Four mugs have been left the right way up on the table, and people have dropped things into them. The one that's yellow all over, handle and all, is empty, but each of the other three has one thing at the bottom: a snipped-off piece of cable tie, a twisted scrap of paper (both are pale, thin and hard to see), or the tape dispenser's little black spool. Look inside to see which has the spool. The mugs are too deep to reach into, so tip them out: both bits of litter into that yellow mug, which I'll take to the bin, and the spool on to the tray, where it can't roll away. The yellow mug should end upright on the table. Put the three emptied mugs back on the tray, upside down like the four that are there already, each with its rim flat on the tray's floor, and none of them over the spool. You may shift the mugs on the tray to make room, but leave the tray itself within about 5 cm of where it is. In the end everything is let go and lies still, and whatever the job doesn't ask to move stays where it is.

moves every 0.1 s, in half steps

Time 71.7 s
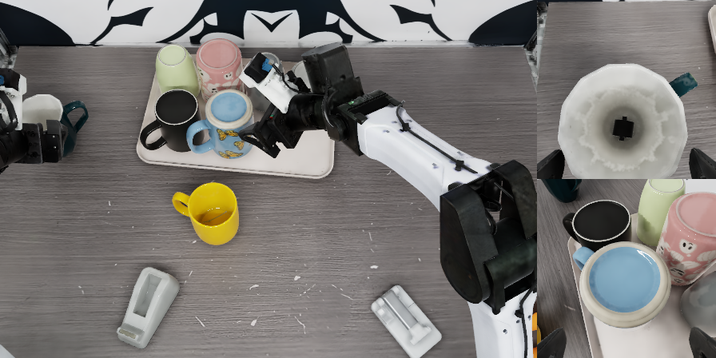C564 R491684371429561536543497590093 L395691363502571570600498499094

L492520549507492505500
L495502549510494505500
R504498499514494498500 L494494545510496505500
R509494495530490495500 L497498539507496505500
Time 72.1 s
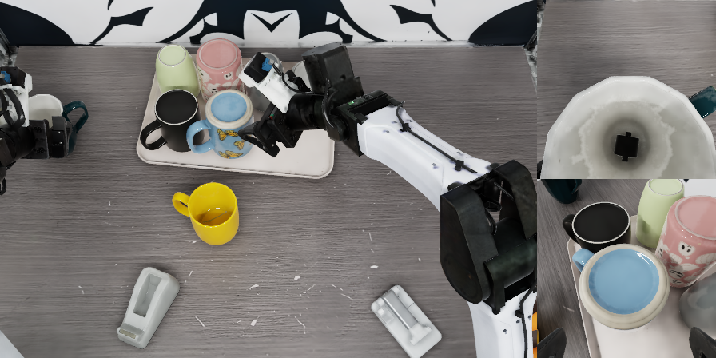C564 R491684371429560537542495590093 L394695368501570571600498500094

R515492484542486493500 L498502531505496503500
R523476478552484492500 L501504528504496505500
R526448481561484495500 L500500524504496505500
R527432482565484496500 L500494521504496505500
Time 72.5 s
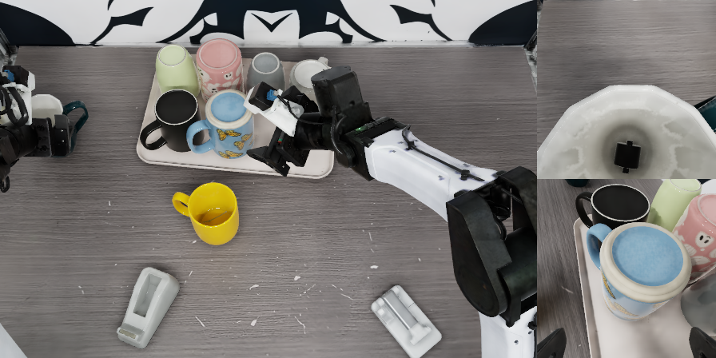C564 R493686365427556540533478592093 L395696369501570571600498500094

R530430479568484496500 L499490517505496503472
R534438476567484495500 L499490517505496503472
R538444467564484495500 L497492515505496503484
R537444463564484495500 L497492515504496505484
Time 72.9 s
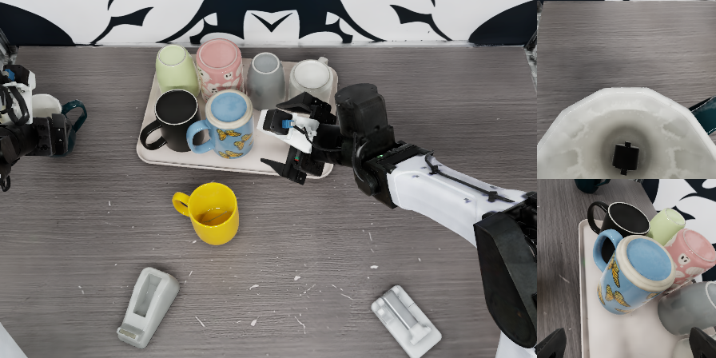C564 R499680360425545548525453584093 L395696370500570571600499501082

R537442457564484495500 L497472515505496503484
R536438453564482498500 L498452513
R535438449564482498500 L504428507498498494490
R535440446563482496500 L511404506491502487490
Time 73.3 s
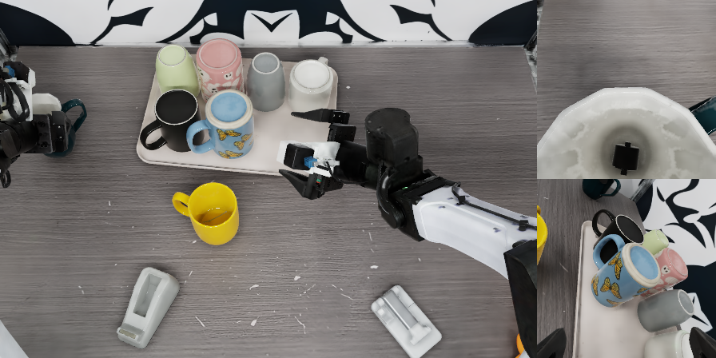C564 R505674351422533552518431570093 L395695370500573568600498503082

R531444450558482497500 L533390501489504481490
R526448454554484495500 L555392487488504476490
R523456459547486496500 L575416470482506473490
R523462459544488496500 L591426456481508472490
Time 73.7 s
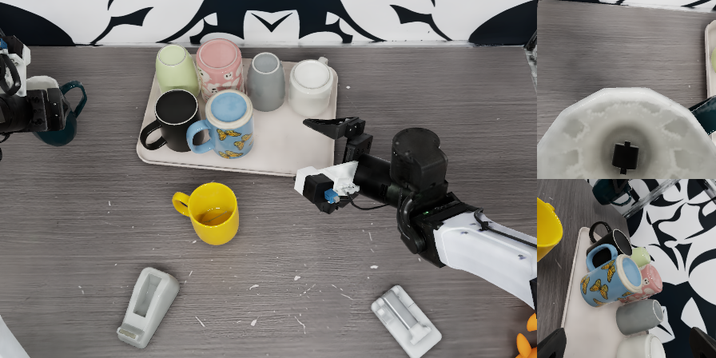C564 R510668344418522553512416553093 L400685370506579561599490504082

R523466459541488496500 L594416456485508473490
R524468458540488497500 L592402457491506474490
R517474467530490498500 L568402468499504480490
R514474467530490498500 L569398470503502482490
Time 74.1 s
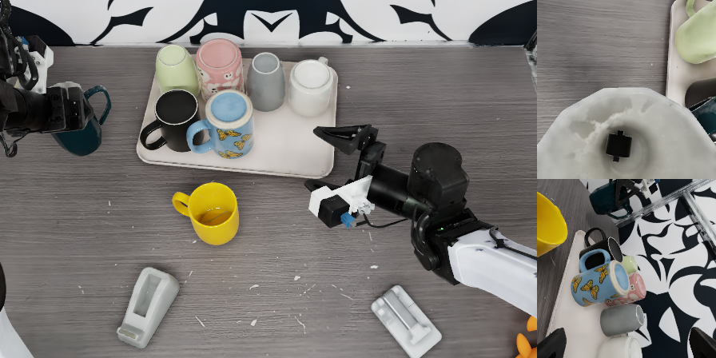C564 R513664339416514552508408539093 L411681366515585551598481504082

R515476466531490497500 L572400467503502482490
R520478459536490496500 L585400461500502482490
R517482467529494496500 L572408470504504483490
R514480470530492498500 L573408468504504483490
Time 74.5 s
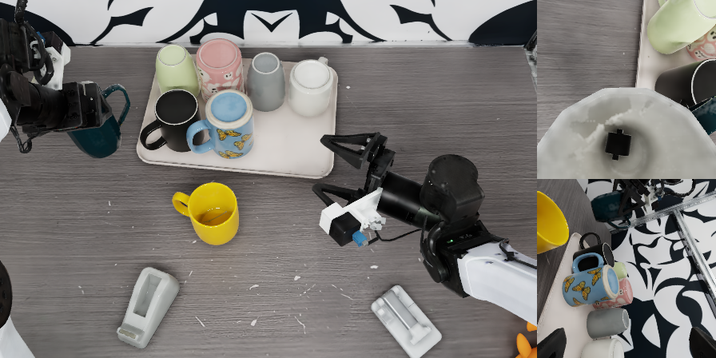C564 R515662335413508549506404526093 L422676362520587546597476504082

R515480468531492497500 L573410466503502482490
R520480465534492497500 L584408459499502480490
R515484471527494498500 L571414465503502482490
R512482471529492496500 L572412461503502482490
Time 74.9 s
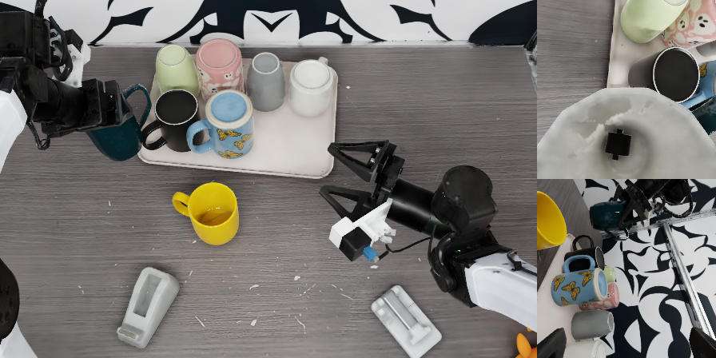C564 R517659331412502547504401513093 L432672359525588541595471505082

R512484471530492495500 L573414459501500480490
R515484466533492495500 L583412455499500480490
R512488471526494496500 L571418463504502483490
R509488474527494498500 L573420459503502482490
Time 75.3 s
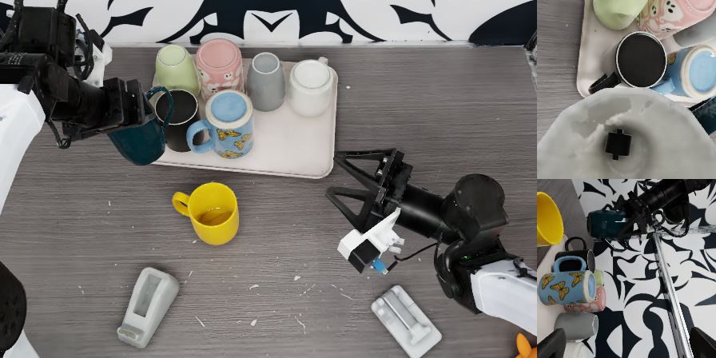C564 R519657327410498543502400500093 L442668355529588537594466506083

R509490474529494496500 L573420456501502480490
R512490471533492495500 L583420452497500479490
R510494478526494496500 L568424460501502480490
R509492479526494496500 L571422457500502479490
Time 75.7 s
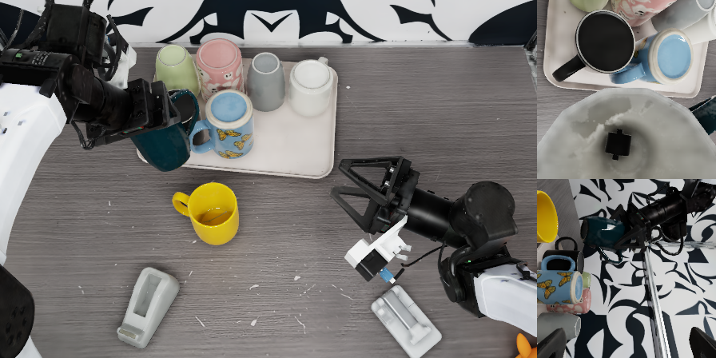C564 R520655324408493539502401485093 L453665351533588533592462508083

R506496479529494496500 L571424454499500480490
R507500478530494495500 L583420449497500479490
R505504485523496496500 L568426457501502480490
R504506486523496496500 L569428454499502477490
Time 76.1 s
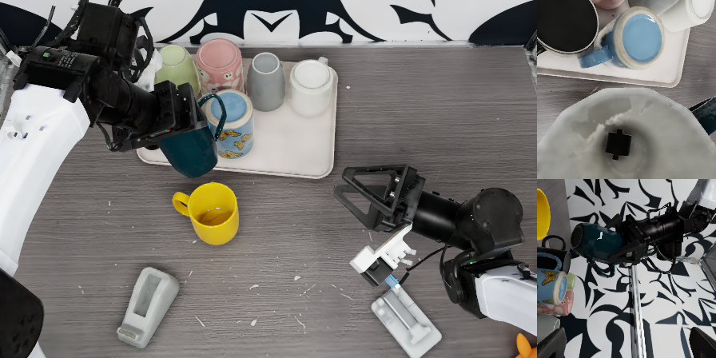C564 R521652321406488533502404471093 L464662347538588528591458509083

R502508487523496496500 L569428451496500477490
R504510489527494495500 L580424449495500476490
R503510492520496496500 L567430455499502477490
R502508493522496494500 L571434454495502476490
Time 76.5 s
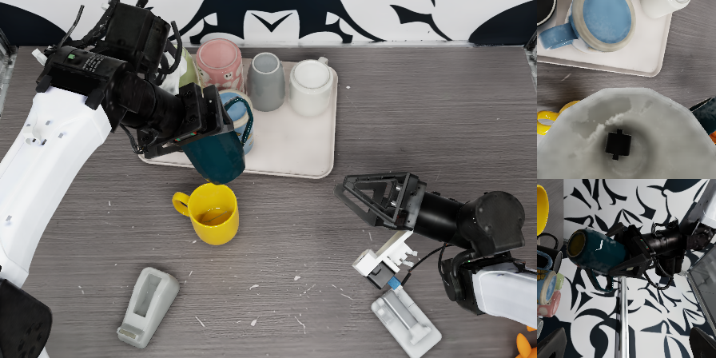C564 R521653320405486528502409459093 L475659342543587525588454511083

R499504493526496496500 L570438453492500475490
R497506497529496496500 L582436451491500474490
R498506501521498497500 L568442457493502477490
R500500503514500498500 L567450455491504474490
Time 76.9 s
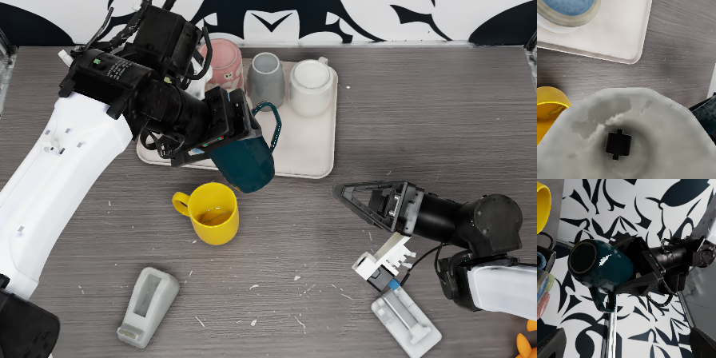C564 R520654318404485523502414449093 L485655337548585521585449513083

R503494503510502499500 L560456462488502474490
R502498506506504500500 L559458465488502474490
R502500506 L559458467489504475490
R501502507 L557460472490504477490
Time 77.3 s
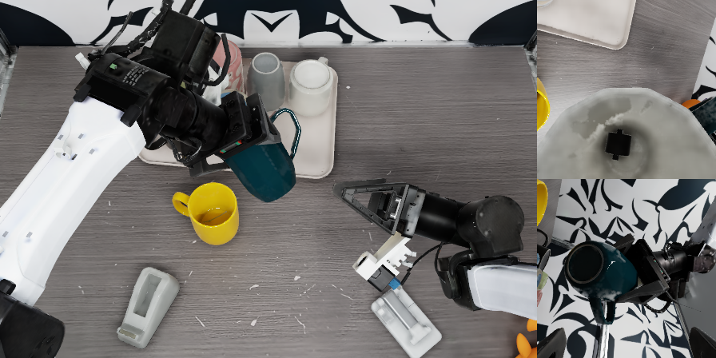C564 R520653318404484522502416446093 L491654334552583517582445517083

R501504507 L544464481493504480490
R502504509 L535466483492504478490
R502504509 L531466484492504475490
R501504507 L534466484491506474490
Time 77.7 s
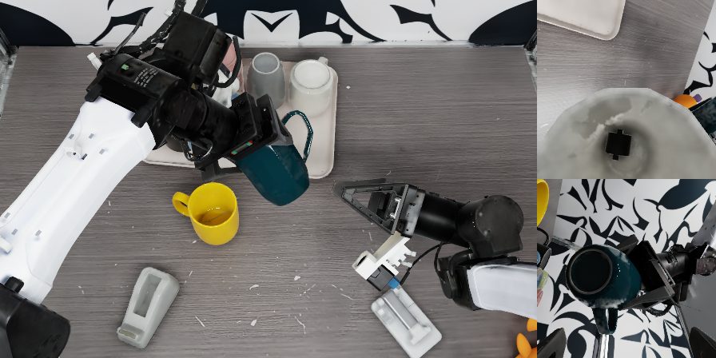C564 R520653318404484522502416445093 L495653332557581513579442521083

R501502504 L535466483489506472490
L534470481488506474490
L536470480488508474490
L528470481492508478490
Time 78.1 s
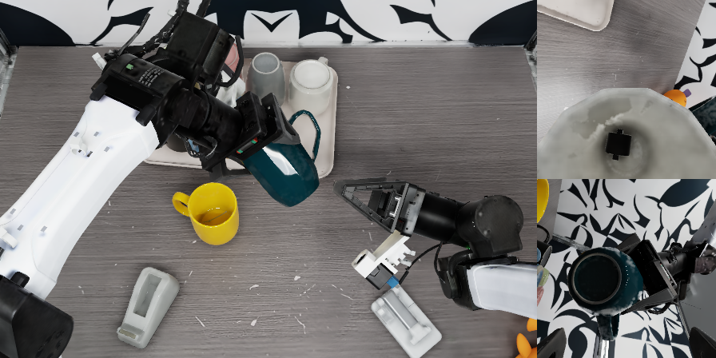C564 R521653319404483524501416446093 L498653332562578508575438524083

L524470482494508481490
L520470483498506483490
L518468484498506483490
L515468484500506484490
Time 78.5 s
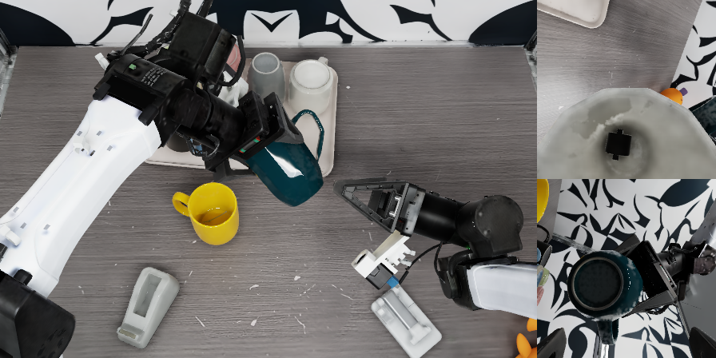C564 R521653319404483524501416446093 L499653332563577508573437525083

L514470483498508486490
L511472482500506487490
L508476485499506490490
L505480490502504493490
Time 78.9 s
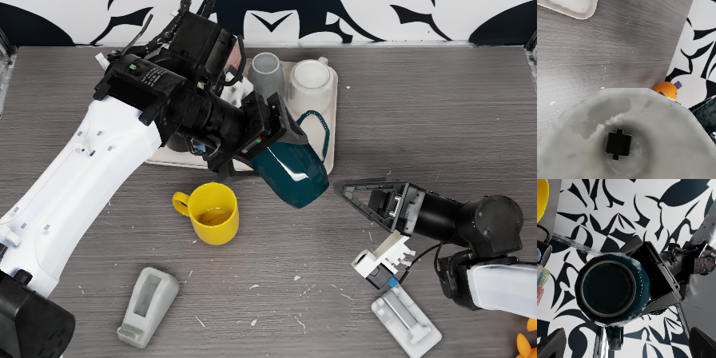C564 R521653319404483524501416446093 L501651331567574505571434525083

L499482493
L499484496
L497486497
L497488497
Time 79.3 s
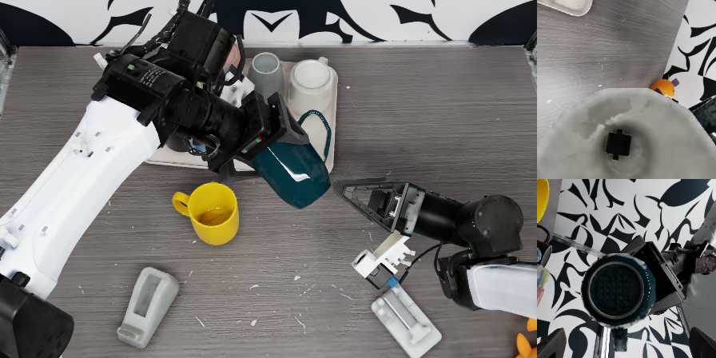C564 R521653319404483524501416446093 L501650330568573504570433524083

L497492500
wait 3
L498504501
L498504501
hold
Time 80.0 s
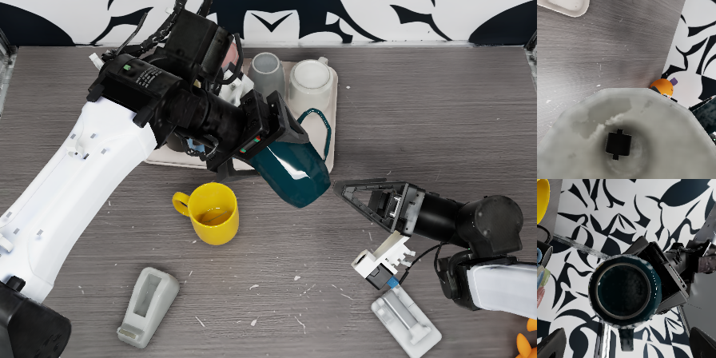C564 R521653319404484524501416446093 L501649330568573505570432523083

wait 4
R477496507
R454494514500500497500
R439490521
R434484528
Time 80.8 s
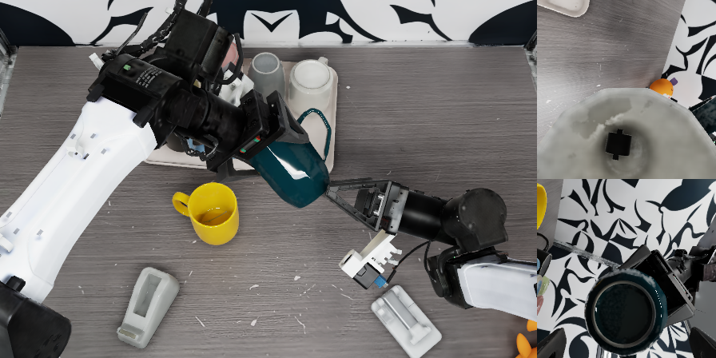C564 R514653319404485522501415447093 L501649330568573505570432523083

R445486529504506499500
R451492529503506500500
R460494524
R464490523
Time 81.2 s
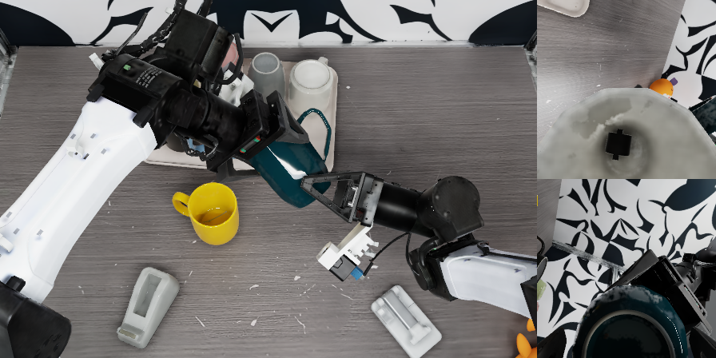C564 R507653321404486522500415448093 L501649330568573505570432523083

R470486518504504502500
R472484516506504500500
R476486515
R478488514
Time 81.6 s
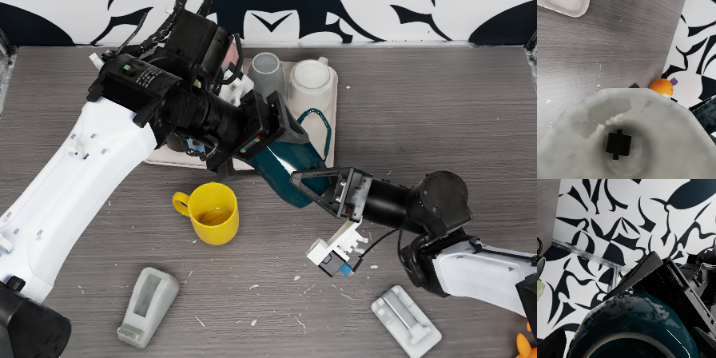C564 R504652323404486523499415447093 L501649330568573505570432523083

R484490512
R487490509
R490488506504500502470
R491486505505500503470
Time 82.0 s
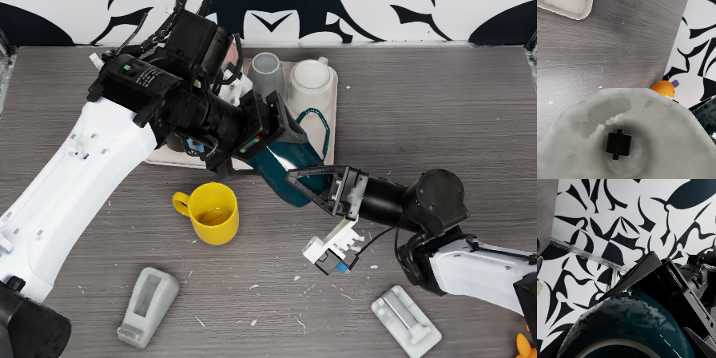C564 R503652323404486523500416447079 L500649330567574506571433523083

R492494507503500500484
R492494507503500500485 L503500497
R492494507503500500485
R494494505 L505500496499500498514
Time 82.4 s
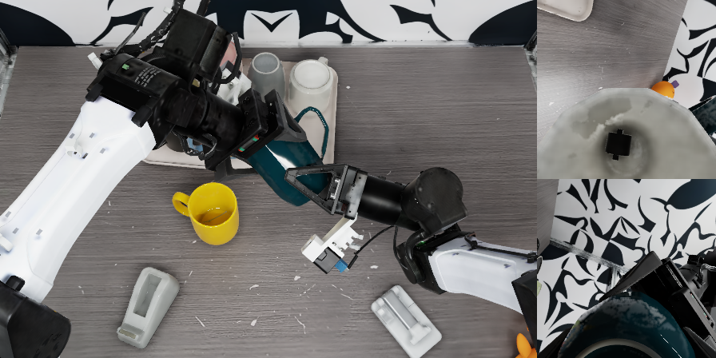C564 R502652324404486523500416446079 L500649331568573507571433523083

R495494504 L506500495497502500512
R497494503 L506500495497502500510
R500488500 L503502495
R500488500 L503502495
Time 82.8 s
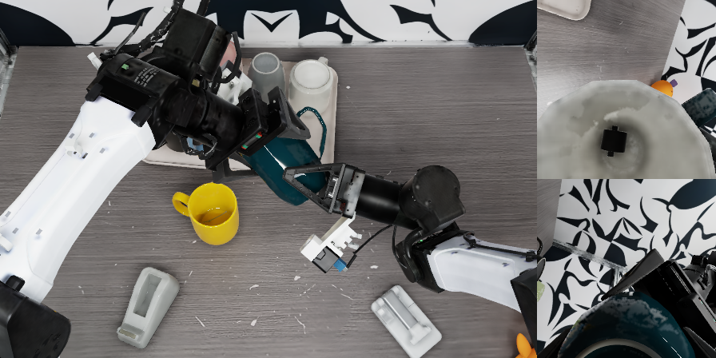C564 R502653324404487523499415448079 L500649331568573506570432523093

R500488500 L502502496
R500488500 L488488495
R500488497 L473474497
R500490497 L453456498
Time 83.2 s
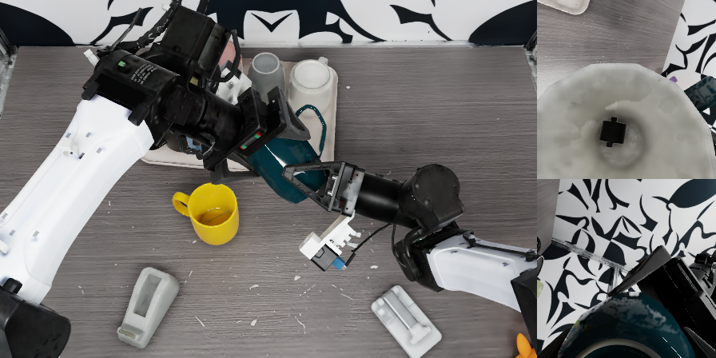C564 R502652325404486524499415447079 L500646329568573504570433523094

R502494496 L435446501
R502498493 L441458506
R505502506500512503490 L432476504
R508504522501526504490 L424496494495498507500
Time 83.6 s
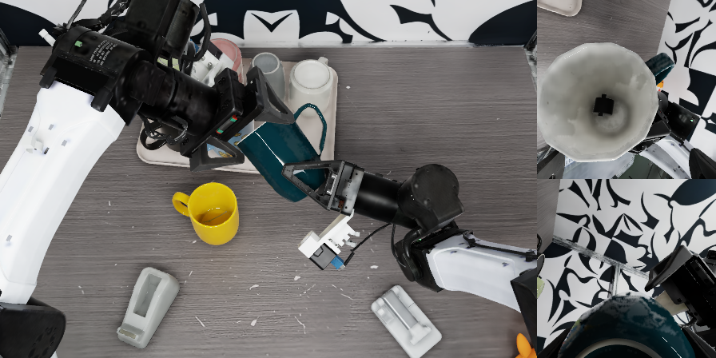C564 R502652325405486527498415448079 L494637329571570505568430521094

R515516548500538506490 L414516487494498508500
R523524573500544506490 L413522485498496507500
R522516563502536506490 L435522482501498507500
R522512568505534506490 L458518488501500507500
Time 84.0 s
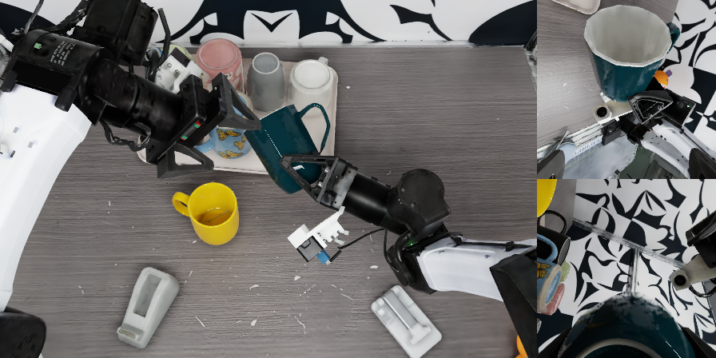C564 R502660333410491543488412455079 L484638327571571505568430522094

R520498575512532508490 L475516498501500507500
R519498589513534509490 L479520503498498507500
R519486571516528510490 L479522503497496508500
R519484568516528510490 L479522503497496508500
